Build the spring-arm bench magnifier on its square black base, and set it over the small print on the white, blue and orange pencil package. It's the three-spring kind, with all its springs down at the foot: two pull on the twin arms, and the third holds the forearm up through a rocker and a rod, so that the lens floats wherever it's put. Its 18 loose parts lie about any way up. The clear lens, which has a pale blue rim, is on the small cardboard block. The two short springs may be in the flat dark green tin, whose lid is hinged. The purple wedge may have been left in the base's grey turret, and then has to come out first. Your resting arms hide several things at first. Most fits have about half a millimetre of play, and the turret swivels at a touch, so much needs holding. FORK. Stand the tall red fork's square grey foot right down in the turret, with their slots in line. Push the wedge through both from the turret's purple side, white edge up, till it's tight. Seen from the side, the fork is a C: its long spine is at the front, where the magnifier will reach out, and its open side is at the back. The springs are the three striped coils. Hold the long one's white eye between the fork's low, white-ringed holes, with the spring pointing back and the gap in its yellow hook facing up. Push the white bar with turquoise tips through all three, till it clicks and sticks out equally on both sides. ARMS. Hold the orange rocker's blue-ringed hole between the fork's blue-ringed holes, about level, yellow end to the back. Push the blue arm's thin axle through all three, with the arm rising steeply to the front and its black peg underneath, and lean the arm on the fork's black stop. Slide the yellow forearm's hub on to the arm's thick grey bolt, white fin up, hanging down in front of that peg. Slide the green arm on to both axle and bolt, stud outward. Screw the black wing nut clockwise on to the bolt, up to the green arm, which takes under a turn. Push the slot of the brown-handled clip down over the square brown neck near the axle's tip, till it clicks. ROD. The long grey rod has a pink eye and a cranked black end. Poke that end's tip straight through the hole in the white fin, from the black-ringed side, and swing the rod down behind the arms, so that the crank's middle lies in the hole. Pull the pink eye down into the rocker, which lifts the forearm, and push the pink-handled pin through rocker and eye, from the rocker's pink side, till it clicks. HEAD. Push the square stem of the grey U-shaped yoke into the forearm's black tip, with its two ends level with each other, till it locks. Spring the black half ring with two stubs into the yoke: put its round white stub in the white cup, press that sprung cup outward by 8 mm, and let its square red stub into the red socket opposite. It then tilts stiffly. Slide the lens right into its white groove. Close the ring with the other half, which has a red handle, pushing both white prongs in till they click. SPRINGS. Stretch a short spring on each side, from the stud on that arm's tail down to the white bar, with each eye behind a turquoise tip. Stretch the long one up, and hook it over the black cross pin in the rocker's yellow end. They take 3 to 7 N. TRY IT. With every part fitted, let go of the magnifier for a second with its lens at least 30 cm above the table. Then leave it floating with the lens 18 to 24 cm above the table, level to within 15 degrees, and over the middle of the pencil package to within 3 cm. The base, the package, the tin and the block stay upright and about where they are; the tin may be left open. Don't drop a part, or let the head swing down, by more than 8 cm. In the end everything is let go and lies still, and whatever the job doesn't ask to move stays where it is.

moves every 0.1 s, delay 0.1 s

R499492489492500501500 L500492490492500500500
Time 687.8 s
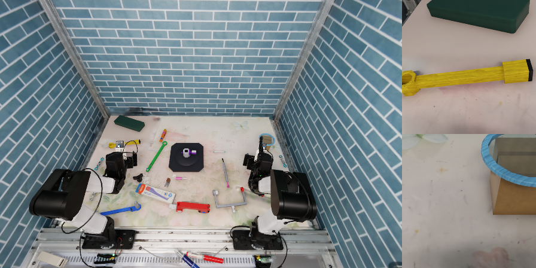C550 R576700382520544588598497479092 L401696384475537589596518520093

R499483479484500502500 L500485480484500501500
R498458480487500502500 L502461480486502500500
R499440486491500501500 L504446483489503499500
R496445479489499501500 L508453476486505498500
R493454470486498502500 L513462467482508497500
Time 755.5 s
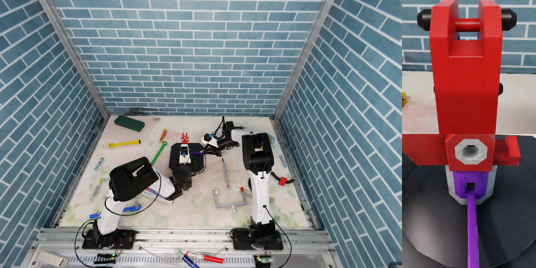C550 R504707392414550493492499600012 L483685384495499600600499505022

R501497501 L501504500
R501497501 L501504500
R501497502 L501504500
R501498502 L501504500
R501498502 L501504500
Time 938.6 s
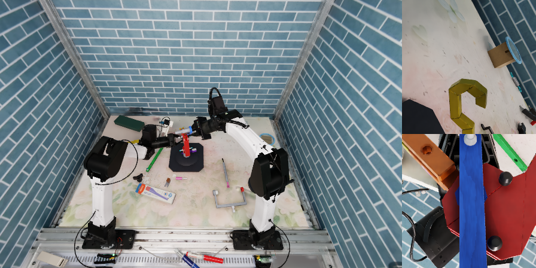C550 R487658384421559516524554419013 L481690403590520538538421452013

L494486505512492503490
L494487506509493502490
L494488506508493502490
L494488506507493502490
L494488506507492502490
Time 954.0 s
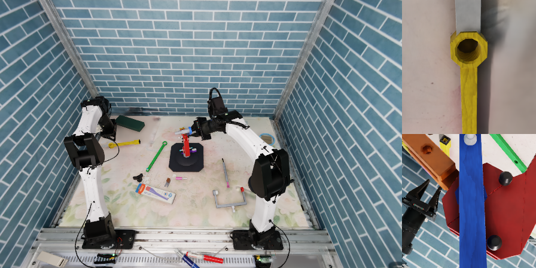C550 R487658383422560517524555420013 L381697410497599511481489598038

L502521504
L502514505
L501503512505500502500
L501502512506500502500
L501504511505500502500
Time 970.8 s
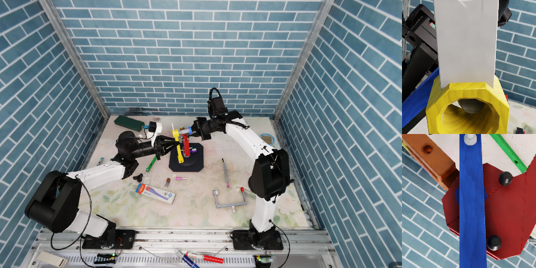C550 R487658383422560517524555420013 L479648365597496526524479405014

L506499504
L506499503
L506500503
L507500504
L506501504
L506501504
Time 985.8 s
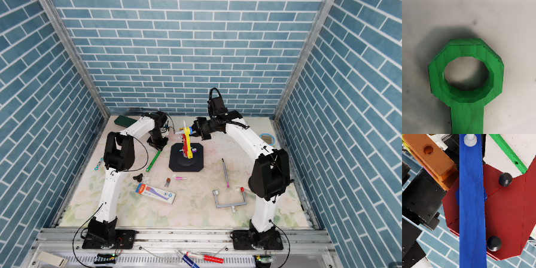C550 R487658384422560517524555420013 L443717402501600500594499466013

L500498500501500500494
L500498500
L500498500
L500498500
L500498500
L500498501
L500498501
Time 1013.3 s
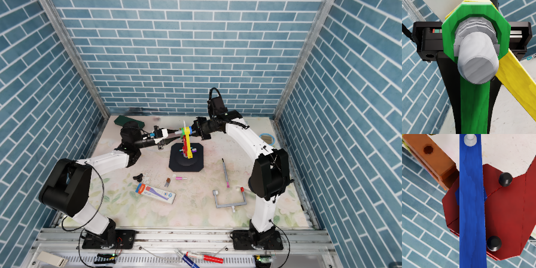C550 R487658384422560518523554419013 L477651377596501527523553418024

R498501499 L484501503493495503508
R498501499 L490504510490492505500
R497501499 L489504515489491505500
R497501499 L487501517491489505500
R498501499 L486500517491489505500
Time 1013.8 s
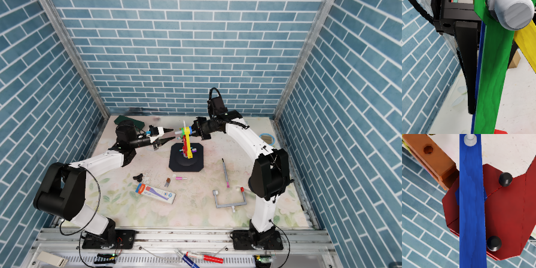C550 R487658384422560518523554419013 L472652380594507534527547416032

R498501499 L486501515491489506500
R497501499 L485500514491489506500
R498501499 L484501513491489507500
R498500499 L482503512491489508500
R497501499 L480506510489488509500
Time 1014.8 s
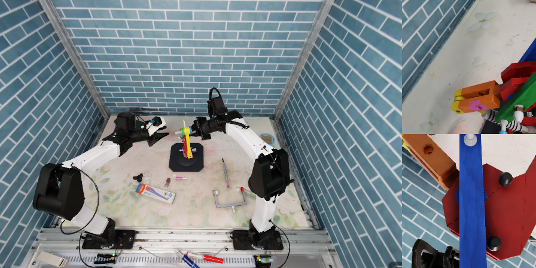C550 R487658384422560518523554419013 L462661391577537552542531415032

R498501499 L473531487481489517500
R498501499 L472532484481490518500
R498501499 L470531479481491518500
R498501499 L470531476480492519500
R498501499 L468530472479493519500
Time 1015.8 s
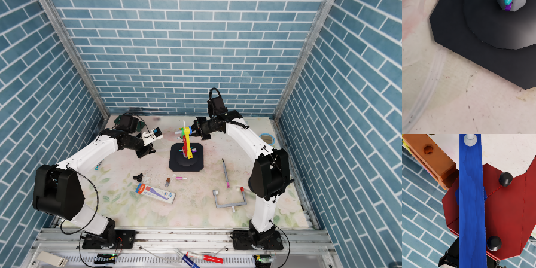C550 R487658384422560518523554419013 L443682378539584537549515414032

R498501499 L464516454477499521500
R498501499 L465514453477499520500
R498501499 L471511461481499515500
R498501499 L475507464483500513500
R498501499 L478505467485500512500
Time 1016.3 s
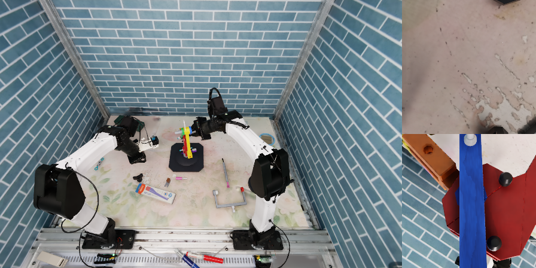C550 R487658384422560518523554419013 L433686367518596519547508412032

R498501499 L480503469486501511500
R498501499 L482502472487501509500
R498501499 L485501474488501508500
R498501499 L488501478489500506500
R498501499 L489500480490500505500
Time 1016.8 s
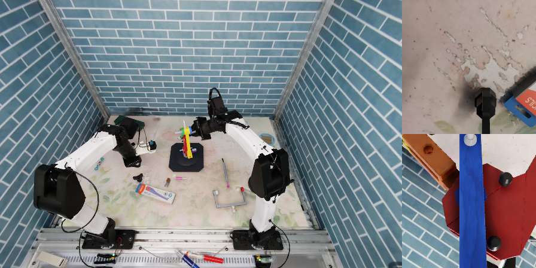C550 R487658384422560518523554419013 L428686360508599510546505411032

R498501499 L489500480490500505500
R498501499 L489499480490501505500
R498501499 L488498480490501505500
R498501499 L490498481491500504500
R498501499 L492499483492500503500
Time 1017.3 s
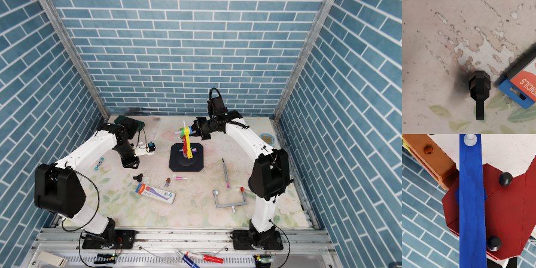C550 R487658384422560518523554419013 L425686358503600505544503410032

R498501499 L493500484493499503500
R498501499 L494500486494499502500
R498501499 L495500487494499502500
R498501499 L495500487494499501500
R498501499 L496500489495499501500
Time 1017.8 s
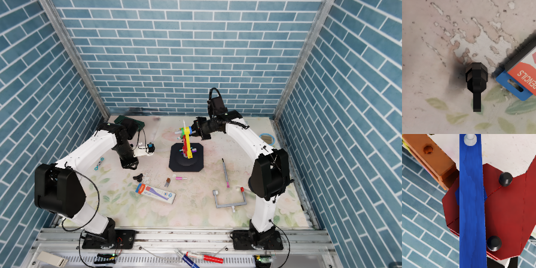C550 R487658384422560518523554419013 L424686357501600503544502410032

R498501499 L497500492496500501500
R498501499 L499500495
R498501499 L500500498
R498501499
R498501499
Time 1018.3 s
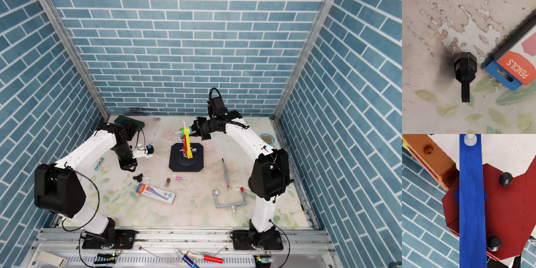C550 R487658384422560518523554419013 L423686354500600499545499411032

R498501499
R498501499
R498501499 L502514506502500500500
R498501499 L503528512504499499500
R498501499 L503530511504499499500
R498501499 L503529507
R498501499 L503523506503499500500
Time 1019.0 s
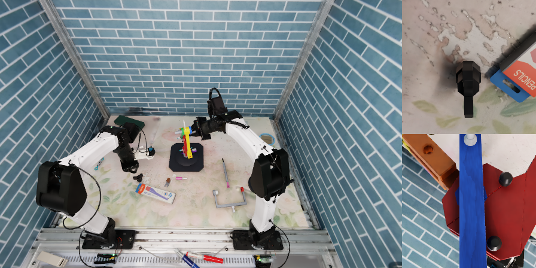C550 R487658384422560518523554419013 L424692355500600499545499411032

R498501499 L502521504
R498501499 L501521502
R498501499 L501520501
R498501499 L501519501
R498501499 L501519501
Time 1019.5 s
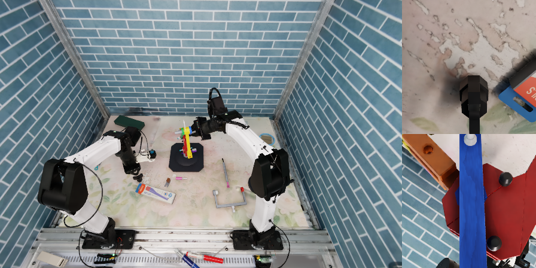C550 R487658384422560518523554419013 L424698356500600501545501411032

R498501499 L501520501
R498501499 L501520500
R498501499 L501518500
R498501499 L501515500
R498501499 L501513499
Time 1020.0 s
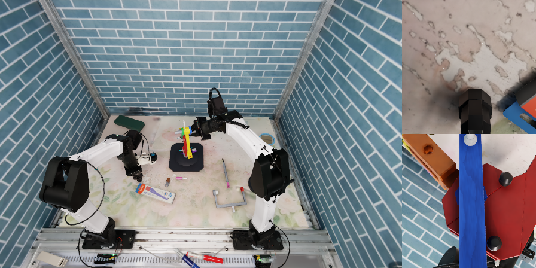C550 R487658384422560518523554419013 L424703356500600501545501411032

R498501499 L500513497499498500500
R498501499 L500514494
R498501499 L499514494498498500500
R498501499 L500511494
R498501499 L500508496
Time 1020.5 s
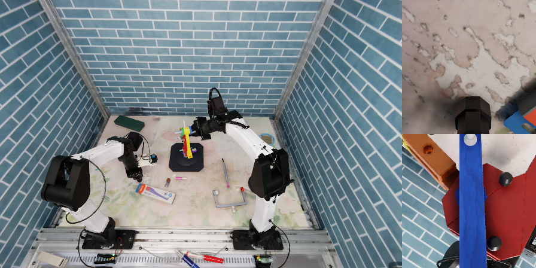C550 R487658384422560518523554419013 L424706356500600500545500411032

R498501499 L501506497
R498501499 L501506496
R498501499 L501506496
R498501499 L501505497
R498501499 L501502499
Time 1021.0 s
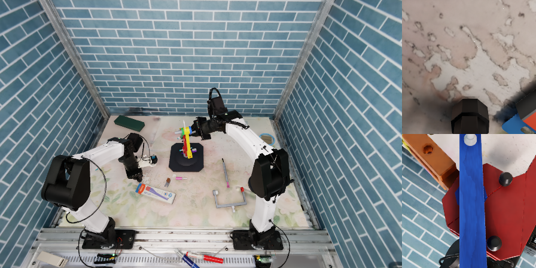C550 R487658384422560518523554419013 L423708355500600500546500411032

R498501499
R498501499
R498501499
R498501499
R498501499
R498501499
R498501499 L500501499499501500468
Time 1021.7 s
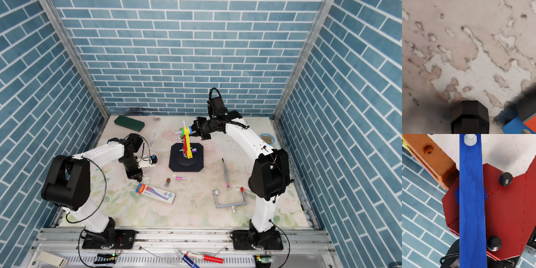C550 R487658384422560518523554419013 L423708355500600500547500412032

R498501499 L500501499499501500468
R498501499 L500500499499501500487
R498501499 L500500499500501500494
R498501499 L500500499500501500494
R498501499 L500500499500500500494
R498501499
R498501499
R498501499
R498501499
R498501499
R498501499
R498501499
R498501499
R498501499
R498501499
R498501499
R498501499
R498501499
R498501499 L500490499
R498501499 L500481499
R498501499 L500466501
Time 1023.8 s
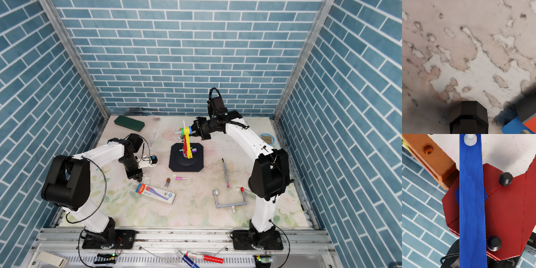C550 R487658384422560518523554419013 L423708355500600499547499412007

R498501499 L501451504
R498501499 L506455513506496496494
R498501499 L509468514508492494494
R498501499 L511483514507488491494
R498501499 L513488517508485489494
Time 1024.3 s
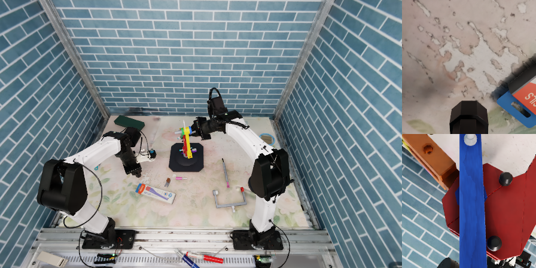C550 R487658384422560518523554419013 L424698356502600501549500413007

R498501499 L516487522511483487494
R498501499 L519485526514481485494
R498501499 L520483528514480483494
R498501499 L520481530514479481494
R498501499 L520479532514479480494
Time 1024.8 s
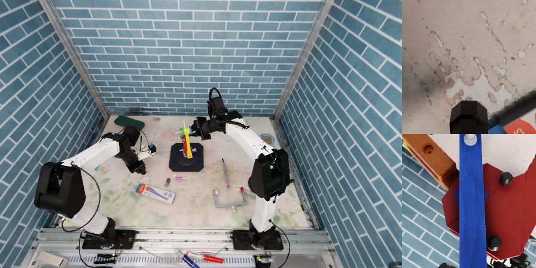C550 R487658384422560518523554419013 L430697359514599509565498424007

R498501499 L519477532514479479494
R498501499 L519474532514479478494
R498501499 L519471533515480477494
R498501499 L519468533514481476494
R498501499 L519465533514482476494
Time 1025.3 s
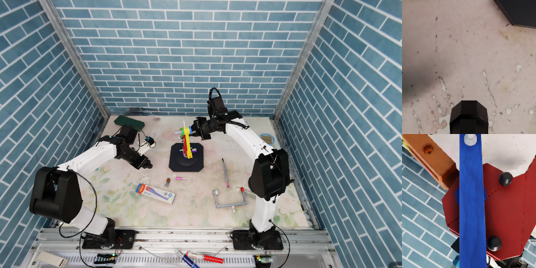C550 R487658384422560518523554419013 L436694365531592523580489441007

R498501499 L519462532514483475494
R498501499 L519460531513484474494
R498501499 L518457529513485473494
R498501499 L518454529513486472494
R498501499 L518451527512487472494
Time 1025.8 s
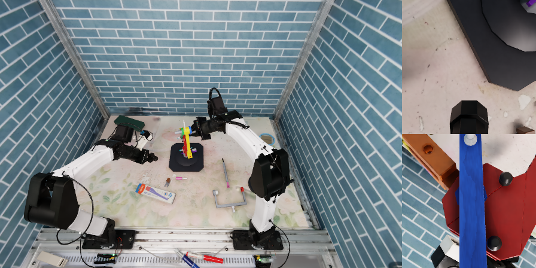C550 R487658384422560518523554419013 L442687371548579538585468458007

R498501499 L517448526512488471494
R498501499 L517445523512490470494
R498501499 L516444520512491470494
R498501499 L512451518511494477494
R498501499 L508459517511497485494
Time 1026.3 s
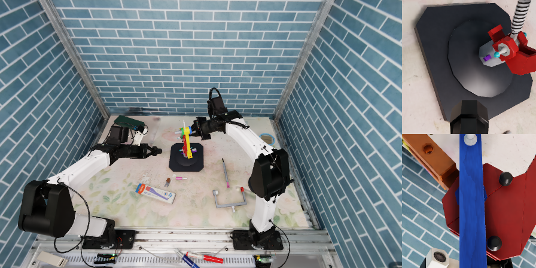C550 R487658384422560518523554419013 L447678374562564546579447469007

R498501499 L504467515511499491494
R498501499 L502471513510500494494
R498501499 L501473513510500495494
R498501499 L501474512511500496494
R498501499 L501476512510500497494
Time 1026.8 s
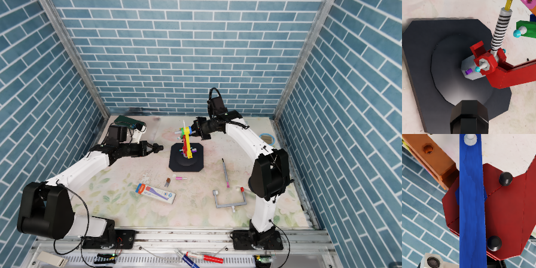C550 R487658384422560518523554419013 L448675375566558549575441470007

R498501499 L501479509509500498494
R498501499 L501485507506500499494
R498501499 L500490505504500499494
R498501499 L500494503
R498501499 L499498501
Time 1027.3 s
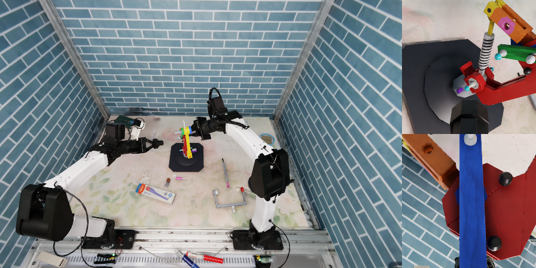C550 R487658384422560518523554419013 L449669378567552553573441465007

R498501499
R498501499
R498501499
R498501499 L504490499499499493494
R498501499 L507480498500498485494
R498501499 L510470496500499479494
R498501499 L511467494499500476494
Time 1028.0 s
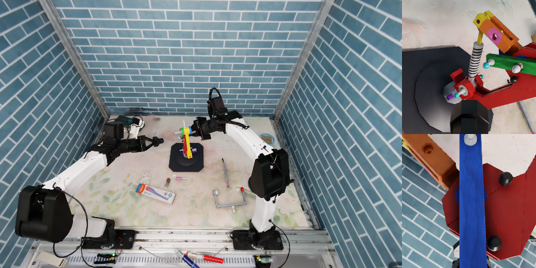C550 R487658384422560518523554419013 L450665378570546554569436465007

R498501499 L511471489496502474494
R498501499 L511475486494504474494
R498501499 L513476484492506474494
R498501499 L515474483491508475494
R498501499 L516477484491509478494
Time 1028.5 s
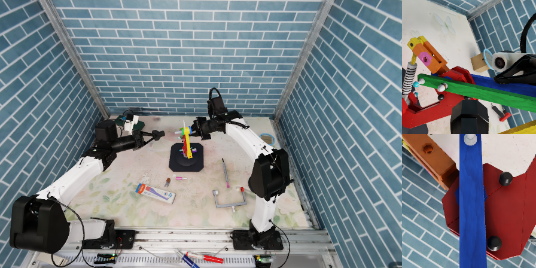C550 R487658384422560518523554419013 L453651375582523552545418465007

R498501499 L516482484491510481494
R498501499 L514489485491510485494
R498501499 L512494486491509488494
R498501499 L511497488492508491494
R498501499 L510500489492507492494
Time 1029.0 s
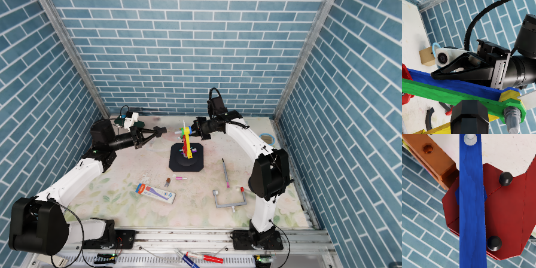C550 R487658384422560518523554419013 L457641371590508542523408468007

R498501499 L510501489492507494494
R498501499 L510503489492507494494
R498501499 L509504490492506495494
R498501499 L508505491493506496494
R498501499 L507507492493505496494
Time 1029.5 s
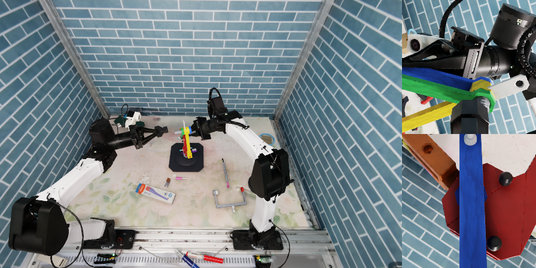C550 R487658384422560518523554419013 L459637368594502535513405471007

R498501499 L507507493493504497494
R498501499 L507508494494504497494
R498501499 L507508495494503498494
R498501499 L507508495494503498494
R498501499 L508509496493503498494
